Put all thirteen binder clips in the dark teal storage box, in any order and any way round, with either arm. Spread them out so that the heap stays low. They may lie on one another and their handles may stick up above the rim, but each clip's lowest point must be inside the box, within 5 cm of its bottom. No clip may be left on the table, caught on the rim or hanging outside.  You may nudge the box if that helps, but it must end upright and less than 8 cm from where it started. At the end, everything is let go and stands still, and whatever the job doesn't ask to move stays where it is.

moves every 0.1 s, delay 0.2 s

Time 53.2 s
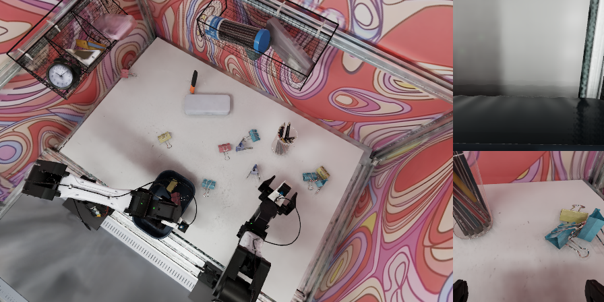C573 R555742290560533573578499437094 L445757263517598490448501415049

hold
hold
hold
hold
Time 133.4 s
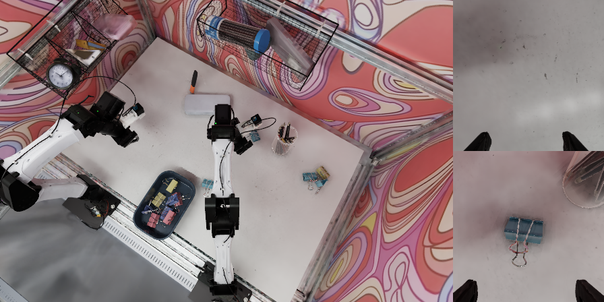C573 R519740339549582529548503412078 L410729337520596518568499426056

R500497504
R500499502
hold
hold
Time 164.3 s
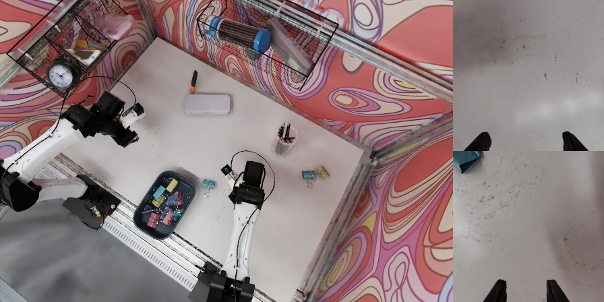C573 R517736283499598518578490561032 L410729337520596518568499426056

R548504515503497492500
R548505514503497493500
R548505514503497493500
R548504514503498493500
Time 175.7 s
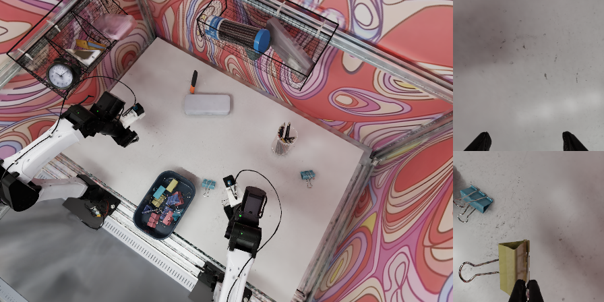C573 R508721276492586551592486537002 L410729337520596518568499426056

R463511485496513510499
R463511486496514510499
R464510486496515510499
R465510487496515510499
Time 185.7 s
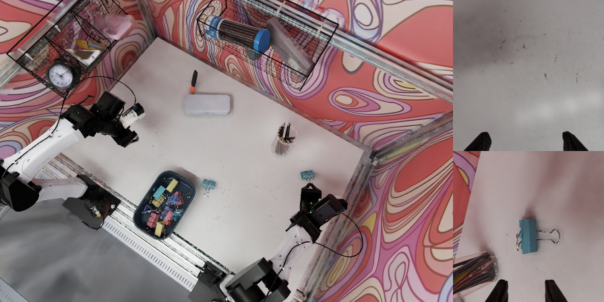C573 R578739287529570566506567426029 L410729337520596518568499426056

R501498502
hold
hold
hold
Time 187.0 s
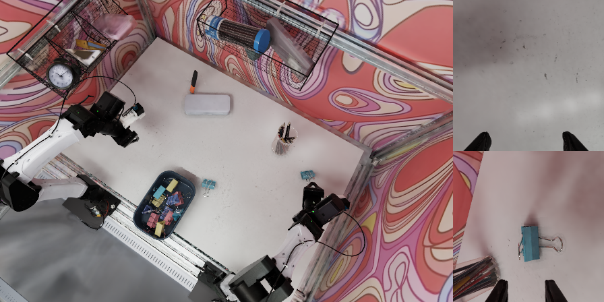C573 R580741289528569566507568427029 L410729337520596518568499426056

R515516531501499491500
R513506522502500492500
R508500514501500494500
R504495508501500495500
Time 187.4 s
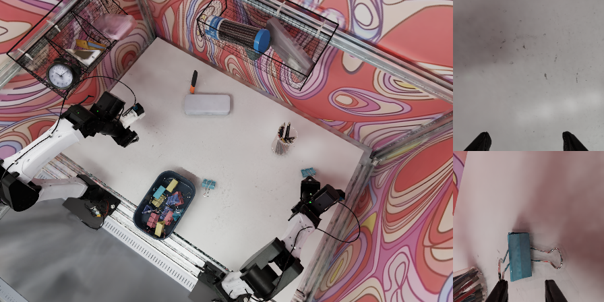C573 R582751296527570566510566426029 L410729337520596518568499426056

R503494507501500495500
R501496505501500496500
R500497505500500496500
R499498504
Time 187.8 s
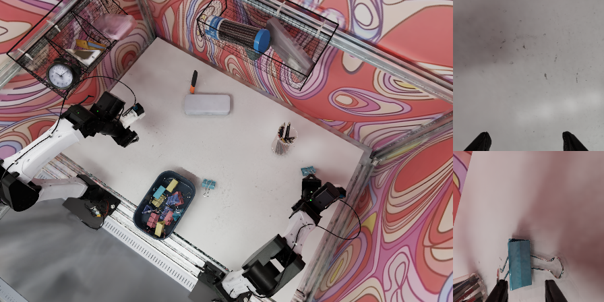C573 R583751298529569566511566426029 L410729337520596518568499426056

R499500502
R500500500500500499471
R500501499500500500471
R499502498500500500488
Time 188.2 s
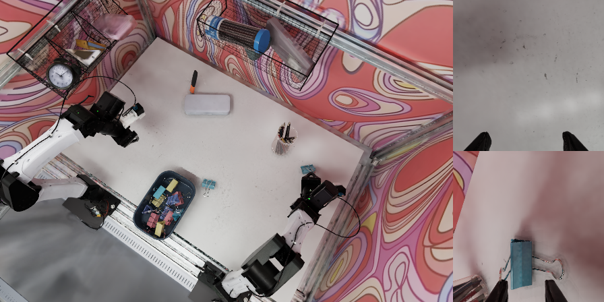C573 R583750300531568567513566426021 L410729337520596518568499426056

R499502498
R499502498
R498503497
R494484496498499501500
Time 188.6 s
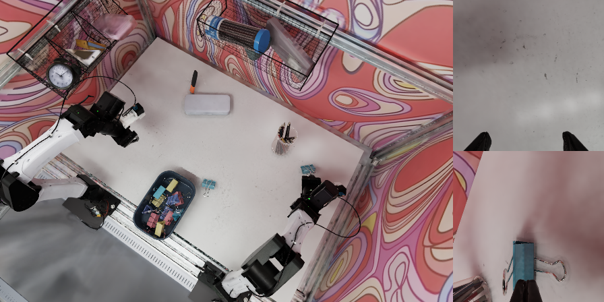C573 R584749300532567567514567427000 L410729337520596518568499426056

R490464496497499501500
R484461495497498500500
R482460498499497498500
R481471499499497498500
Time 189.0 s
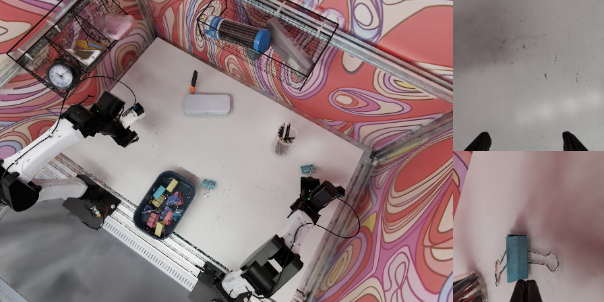C573 R581749298530570565513565425000 L410729337520596518568499426056

R482485497497497500500
R483493494496498501500
R485495493496499501500
R486493494
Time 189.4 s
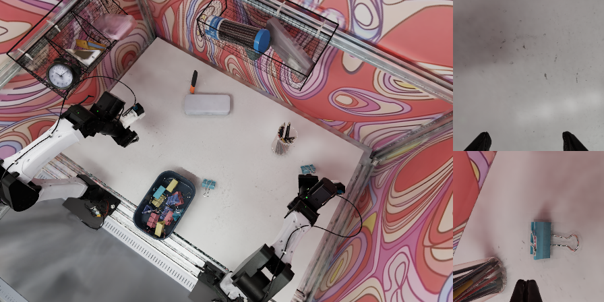C573 R577740299530569566517564425000 L410729337520596518568499426056

R487491495498499500500
R487491496
R489491496
R491492496
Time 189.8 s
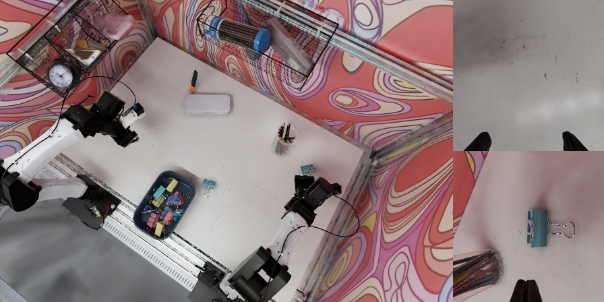C573 R574740297528571564517562424000 L410729337520596518568499426056

R494493497
R495493497
R496493498
R496493498
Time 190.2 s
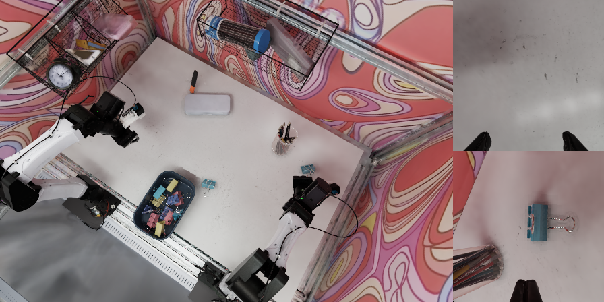C573 R572740297528572564517562423000 L410729337520596518568499426056

R496493498
R496493499
R497496499
hold
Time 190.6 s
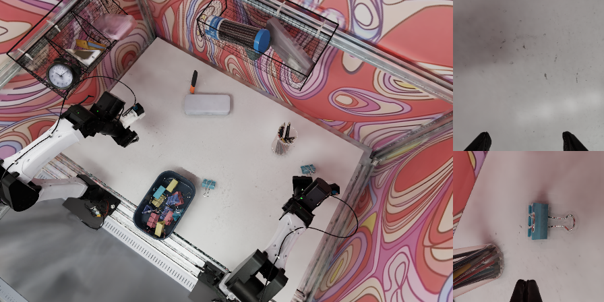C573 R572738297528571564518562423000 L410729337520596518568499426056

hold
hold
hold
hold
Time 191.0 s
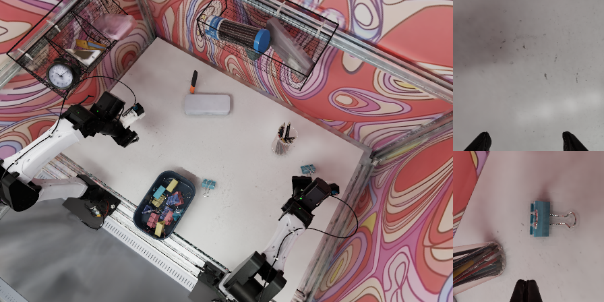C573 R571738296528572564518562423000 L410729337520596518568499426056

hold
R509499500498496503530
R516499500496494506530
R521498501495492507521
R521501500496492507500
R513508497495492508500
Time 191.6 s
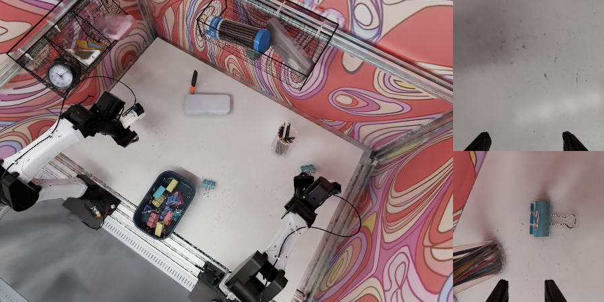C573 R573736297525573563518560422029 L410729337520596518568499426056

R507510497495492508500
R506509499496493507500
R508507499497493507500
R509506499498494506500
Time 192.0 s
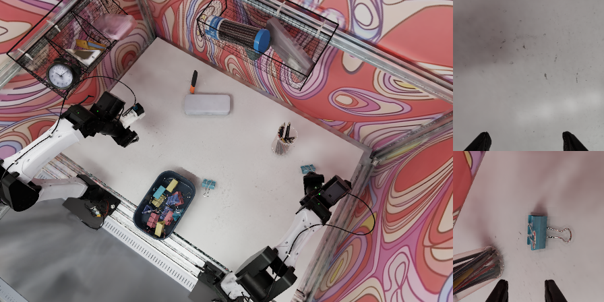C573 R579736297518577561519558421029 L410729337520596518568499426056

R510506499498494506500
R506506499499495505500
R504506500499496504500
R502506500500497503500
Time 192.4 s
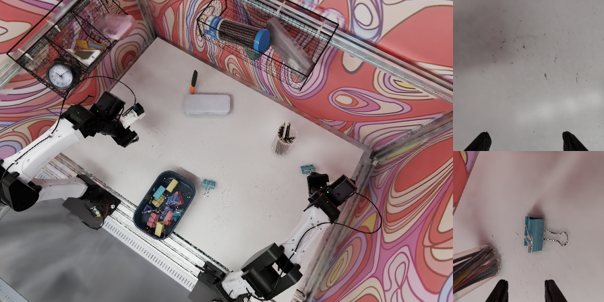C573 R581736296513579560520557420029 L410729337520596518568499426056

R503505501500498503500
R504504501
R504504501
R504504501
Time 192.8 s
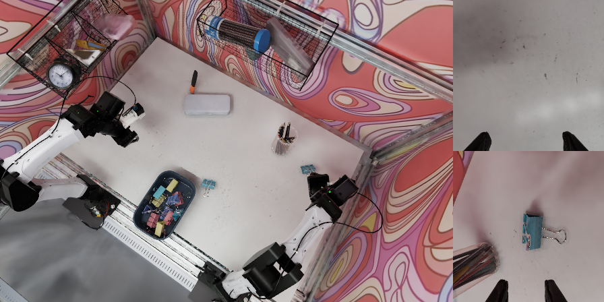C573 R581736296511580559520556420029 L410729337520596518568499426056

R502502500
hold
hold
hold
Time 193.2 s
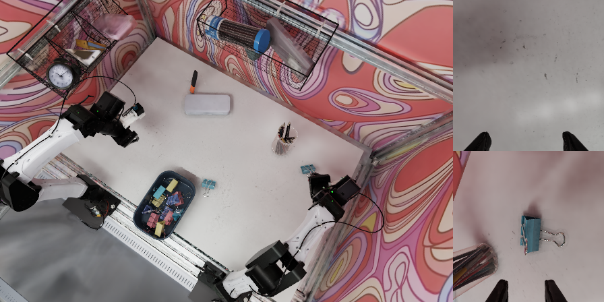C573 R582738296509580559520557420029 L410729337520596518568499426056

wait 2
R503509505502500501500
R506518510504499503500
R507525516506499504500
R506527521507499505500
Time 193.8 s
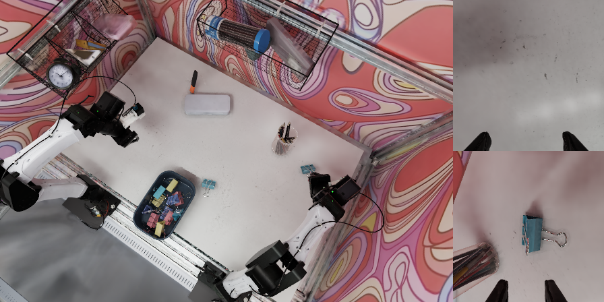C573 R582738297508580560520558421029 L410729337520596518568499426056

R504523525507499503500
R503519528507500502500
R503509522506500500500
R501502516504500500500
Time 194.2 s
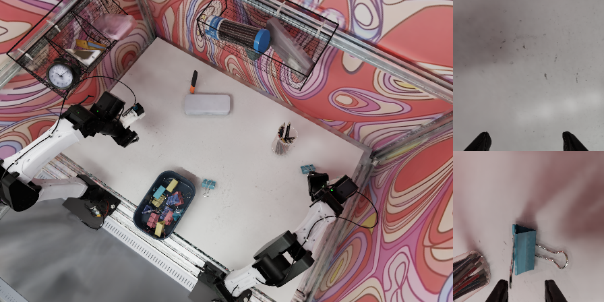C573 R584750301502578563518562423029 L410729337520596518568499426056

R499497511
R499496509
R497498508
R496500506
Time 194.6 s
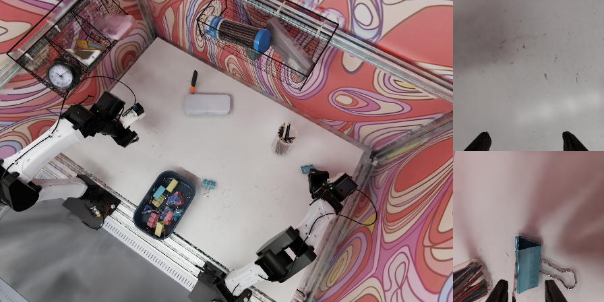C573 R585751304502576565518563425029 L410729337520596518568499426056

R496501506
R497501504
R499502502500501500471
R500501500500501500471
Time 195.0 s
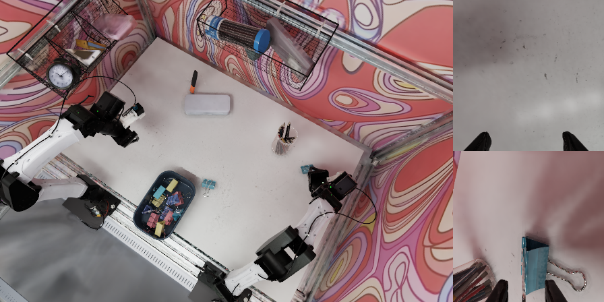C573 R584750305502575566518564426029 L410729337520596518568499426056

R500501499500501500488
R499503496
R499504496
R499504496
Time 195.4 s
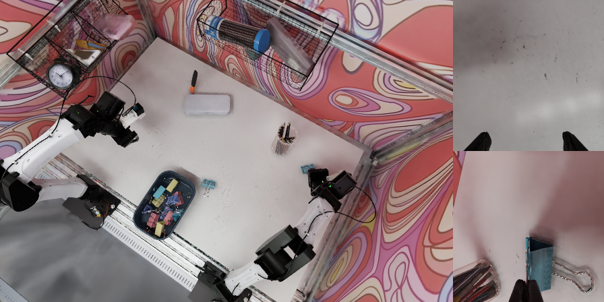C573 R584749306502574567518565426002 L410729337520596518568499426056

R497483496
R494462495498500500500
R486460493496499500500
R482459494497498498500
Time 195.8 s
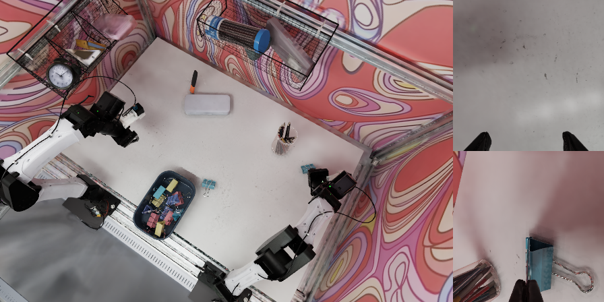C573 R584749306502575566516565426001 L410729337520596518568499426056

R481462497499497496500
R484469497500497496500
R486478495500497497500
R488484494499498497500
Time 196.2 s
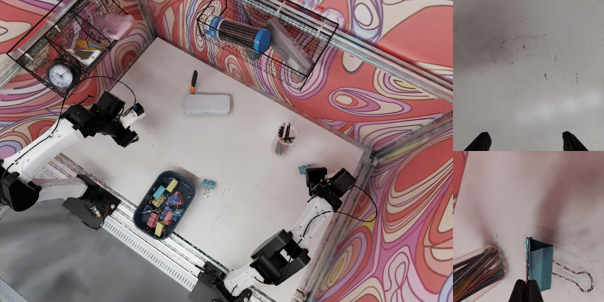C573 R579742305501577563517562424002 L410729337520596518568499426056

R489485495499498497500
R489482497500497496500
R489479498501497496500
R491479498501497496500
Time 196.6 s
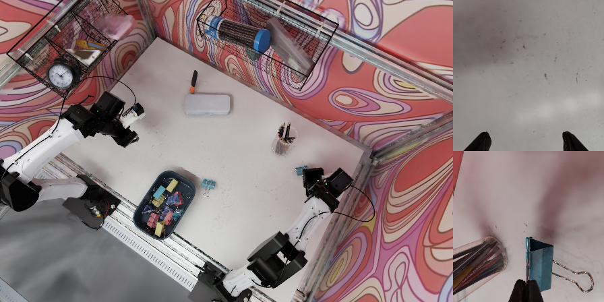C573 R576742304500579561517561422002 L410729337520596518568499426056

R493481498501498496500
R496483498501498496500
R497484498502498497500
R498484499502498497500
